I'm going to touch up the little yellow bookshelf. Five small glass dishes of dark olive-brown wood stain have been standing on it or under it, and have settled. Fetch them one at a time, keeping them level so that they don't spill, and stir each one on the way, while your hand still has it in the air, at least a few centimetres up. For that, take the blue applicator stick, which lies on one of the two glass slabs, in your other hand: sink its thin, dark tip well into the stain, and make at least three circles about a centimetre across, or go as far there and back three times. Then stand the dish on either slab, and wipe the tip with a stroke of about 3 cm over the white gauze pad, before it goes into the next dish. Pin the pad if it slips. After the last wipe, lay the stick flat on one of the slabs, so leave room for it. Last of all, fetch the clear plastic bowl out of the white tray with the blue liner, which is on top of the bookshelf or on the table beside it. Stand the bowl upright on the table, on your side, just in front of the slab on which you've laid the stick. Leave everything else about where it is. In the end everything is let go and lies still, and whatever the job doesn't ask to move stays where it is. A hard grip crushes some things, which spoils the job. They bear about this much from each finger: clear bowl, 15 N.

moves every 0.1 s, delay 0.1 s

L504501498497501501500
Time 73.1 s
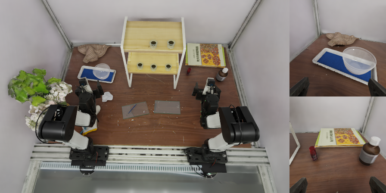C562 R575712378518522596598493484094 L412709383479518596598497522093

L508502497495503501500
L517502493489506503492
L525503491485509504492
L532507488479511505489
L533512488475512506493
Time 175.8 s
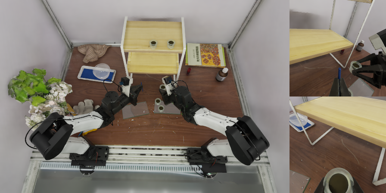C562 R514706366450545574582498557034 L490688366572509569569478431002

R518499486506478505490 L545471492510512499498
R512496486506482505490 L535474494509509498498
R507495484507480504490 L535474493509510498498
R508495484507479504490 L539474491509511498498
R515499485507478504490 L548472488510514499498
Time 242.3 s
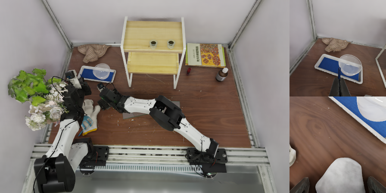C562 R431736369451568555573498569087 L410687377491525596599491511002

R501500501
R499498501500500501500
R495493502501500504500
R491487504503500507500
R487476506504500511500
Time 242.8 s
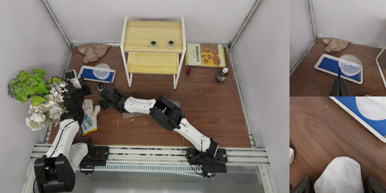C562 R431736369451568555573498568087 L410687377491525596599491511002

R483465508506500514500
R484453507507500515500
R485441506507500516500
R491431503507500515500
R495419501507500515500
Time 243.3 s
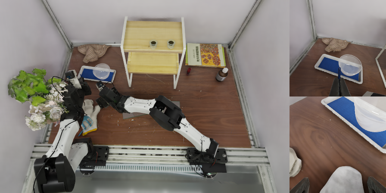C562 R428731371446561558573501568087 L410687377491525596599491511002

R497423500506500513500
R509421498506502512500
R522428494506504509500
R540432492506506506500
R549427492508508507500
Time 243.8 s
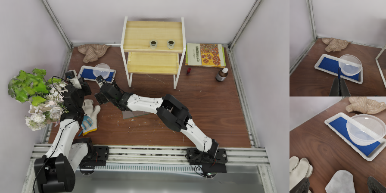C562 R432715370444556561575502567087 L410687377491525596599491511002

R535437496507507507493
R537436497508508508493
R542439497508509507495
R557442493508510505500
R561433493509511506500
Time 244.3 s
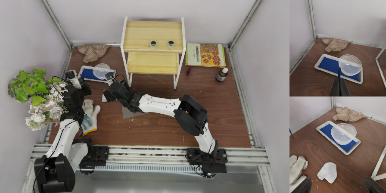C562 R450699366450551570581498559081 L410687377491525596599491511002

R543442496507508506494
R545446499507510505494
R550454501505512503500
R563456502503517501495
R569447504503520502495
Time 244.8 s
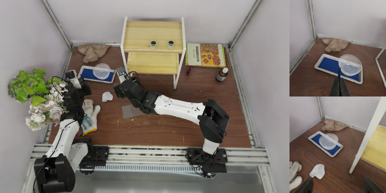C562 R464683365457544579587496550074 L410687377491525596599491511002

R571442506504523503494
R572445506503524502500
R572446506503525502494
R572445505503525502495
R573446505503524502493
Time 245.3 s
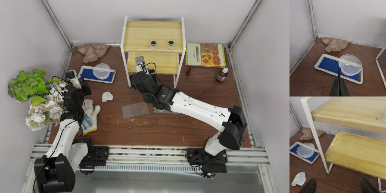C562 R487665368479541589597495525065 L410687377491525596599491511002

R573448506502523502500
R565461510502518502500
R555473511501512502500
R543484510501507501500
R529486505501504501500
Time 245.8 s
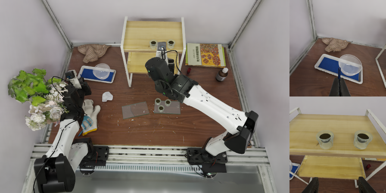C562 R509652375502539592600496500059 L410687377491525596599491511002

R519489504
R515490503501498502500
R515490505502497502500
R512490503502497503500
R509490502503497503500
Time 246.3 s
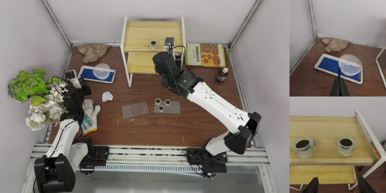C562 R516652379507540591600494495059 L410687377491525596599491511002

R507489501503497504500
R507489500503497504500
R508488500503497504500
R508488501503497504500
R506487499503497504500
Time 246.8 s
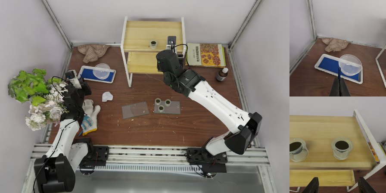C562 R518653382507541591600494495059 L410687377491525596599491511002

R504487497503497504500
R502487495504497504500
R503487495504497504500
R503487495504497504500
R503487496503498503500
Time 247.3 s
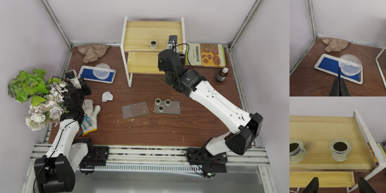C562 R519653382505541591600495497059 L410687377491525596599491511002

R501490498502499502500
R500497500
hold
hold
hold
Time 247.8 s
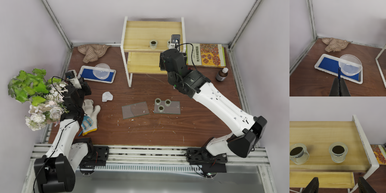C562 R520650381503538592600497498059 L410687377491525596599491511002

R500501506
R500502511
R500503520
R498504525
R497504526
R495502518
R495499515
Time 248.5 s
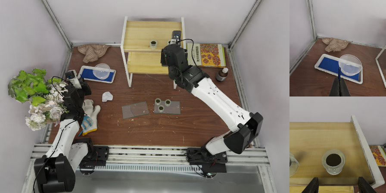C562 R522652389505539592600496497059 L410687377491525596599491511002

R494497513
R496498514
R496501514
R496502513
R495501511
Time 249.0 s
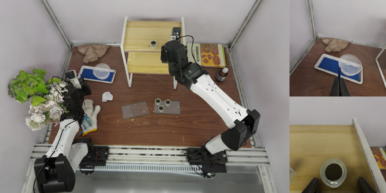C562 R522651392504539592600497497059 L410687377491525596599491511002

R495500510
R496499510
R496499508
R497500507
R496501505
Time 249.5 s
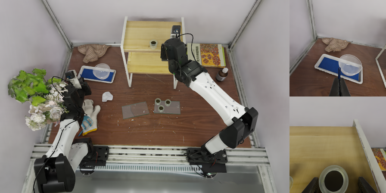C562 R521651394503539592600497498059 L410687377491525596599491511002

R496501504
R496501504
R496501504
R497501504
R498501502
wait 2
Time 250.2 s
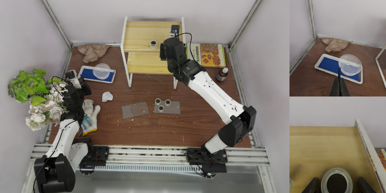C562 R521652396503539592600497498059 L410687377491525596599491511002

hold
R500499500500500500467
R500499500500500500467
R500500500500500500483
R500501500500500500494
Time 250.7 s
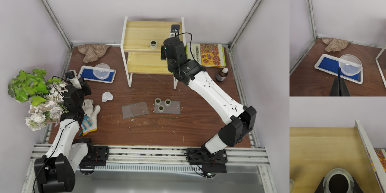C562 R521651396503539592600497498033 L410687377491525596599491511002

R500501500500500500494
R500500499500500500494
R500501500500500500504
R500500500
R500500500
R500500500
R500499499
hold
R500493498
R500487497
R500481489
R501480481
R502487468 L507499499501503500498
R503488456499500499500 L515498498501505499498
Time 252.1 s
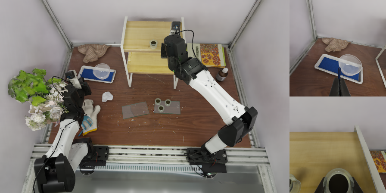C562 R520647394502538592600497499033 L410687377491525596599491511002

R507487460 L515498498501505499498
R512494459501499501500 L527494497503508499498
R514506461500498500500 L537494495503511499498
R511516460498496499500 L543494494503513498498
R508518464500492500500 L543492493503513498498
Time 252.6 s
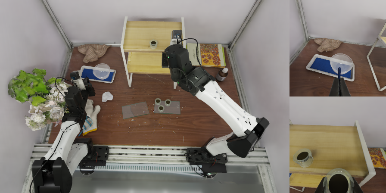C562 R520646379497538592600497504033 L419686376501523597600491501002

R508521469501489501500 L542493493503512498498
R507527472501486501500 L544495492503512498498
R502516480501488502500 L531497494502508498498
R499517487502486502500 L530494495503508498498
R499521492503485503500 L533490495504509497498
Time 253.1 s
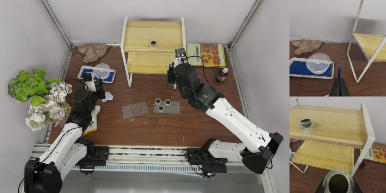C562 R523656368486541590598496518033 L436685373519520596598489483002

R502533492502483502500 L543489494505512497498
R499522493502486502500 L533492496504509498498
R496518494503484503500 L531491496504508498498
R495519494504482504500 L534489496505509497498
R499529493504481503500 L543487494505512497498
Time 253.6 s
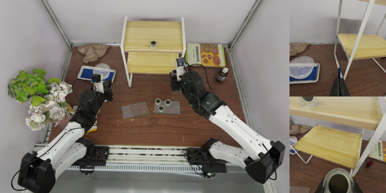C562 R525669366472542586595497532033 L450684371533517593594488468002

R497521493504484503500 L533488496505509497498
R493518493504482503500 L532485496505509496498
R493518493505481504500 L536480497506509496498
R497526493505480504500 L544480495507512496498
R495520492504483503500 L535478497507509496498
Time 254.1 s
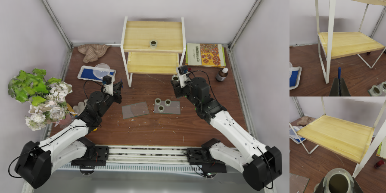C562 R528683364458543580588498548033 L465685368547516587588488454002

R493518491505482503500 L534475498508509495498
R492518492506480503500 L538472497508511494498
R496530492504480503500 L547473495508513494498
R495525492503483502500 L537475496507511495498
R493524490504482502500 L538475495507512495498
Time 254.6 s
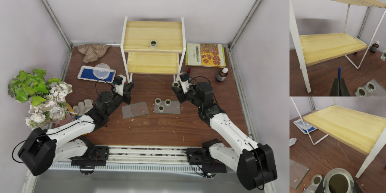C562 R530696363444542571579500562033 L479683366559512580581488443002

R494521491505480503500 L541474494508513495498
R497530491504479502500 L551475491508516495498
R496524490503483502500 L541478492507513496498
R493516489505484502500 L540477492507513496498
R493509490506485503500 L542476492507514495498
